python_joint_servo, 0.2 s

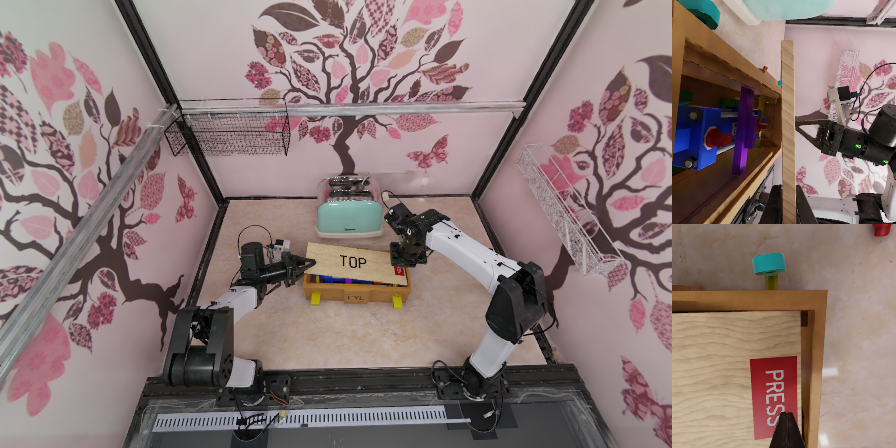R joints 30 101 88 -70 6 33, 315 -144 145, 16 -2 -99, -7 -100 1, 0. L joints -1 83 32 23 64 -67, 314 145 161, 36 -91 -21, 12 -18 98, 6. Camera -128 71 888, 64 -1 -77, -2 -100 -1
right.servo_j([0.526, 1.756, 1.539, -1.222, 0.099, 0.578])
right.gripper.move(0.000)
left.servo_j([-0.026, 1.442, 0.562, 0.393, 1.113, -1.177])
left.gripper.move(0.006)

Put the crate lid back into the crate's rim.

right.servo_j([0.524, 1.734, 1.480, -1.169, 0.097, 0.575])
left.servo_j([-0.026, 1.485, 0.538, 0.512, 1.113, -1.175])
left.gripper.move(0.000)
